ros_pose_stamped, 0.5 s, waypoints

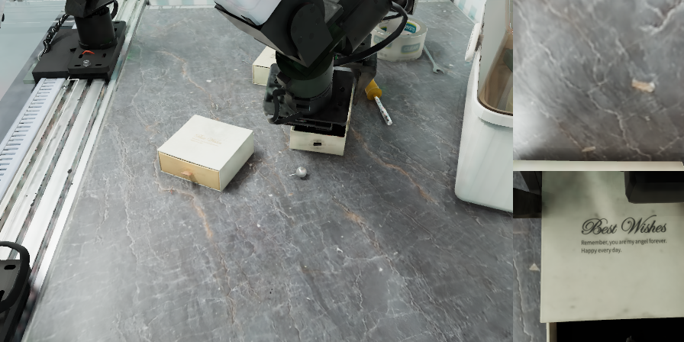R 349 17 35, 17 60 -78, 96 -29 -1, 20. L 388 100 23, -2 1 -100, 96 -28 -2, 79. Camera 247 -517 388, 4 77 -64, 100 -6 -1
right_pose: {position: {x: 0.3485, y: 0.0173, z: 0.0353}, orientation: {x: -0.758, y: -0.562, z: -0.262, w: 0.201}}
right_gripper: {position: 0.0196}
left_pose: {position: {x: 0.3882, y: 0.0999, z: 0.0228}, orientation: {x: -0.799, y: -0.602, z: 0.006, w: 0.009}}
left_gripper: {position: 0.0787}

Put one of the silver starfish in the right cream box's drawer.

right_pose: {position: {x: 0.3472, y: 0.0153, z: 0.0674}, orientation: {x: -0.758, y: -0.563, z: -0.262, w: 0.201}}
left_pose: {position: {x: 0.3884, y: 0.0998, z: 0.0228}, orientation: {x: -0.799, y: -0.602, z: 0.006, w: 0.009}}
left_gripper: {position: 0.0767}
